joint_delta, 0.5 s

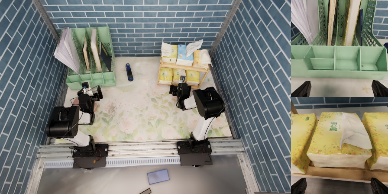R joints 11 104 31 44 15 7, 420 -270 46, 87 -10 -47, -11 -99 2, 93. L joints 0 87 13 62 -6 -2, 368 324 118, 97 10 -21, 11 -99 2, 93. Camera -197 8 966, 50 -3 -86, -4 -100 2

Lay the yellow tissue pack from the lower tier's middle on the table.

R496523527497502507500
